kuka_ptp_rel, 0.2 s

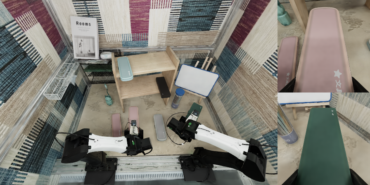R joints 50 61 40 -65 59 85, 213 -285 167, 67 -53 -52, -62 -78 1, 69. L joints -79 81 42 -38 -59 -71, 187 93 122, 85 5 -53, 1 -100 -6, 74. Camera -129 48 897, 64 0 -77, -2 -100 -2

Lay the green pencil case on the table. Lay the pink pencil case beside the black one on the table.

R: PTP_REL {A1 -2.06, A2 1.85, A3 -4.17, A4 4.58, A5 -0.08, A6 2.16}
R: GRIP(27.5)
L: PTP_REL {A1 0.07, A2 0.27, A3 -3.14, A4 3.76, A5 0.48, A6 -0.02}
L: GRIP(32.9)
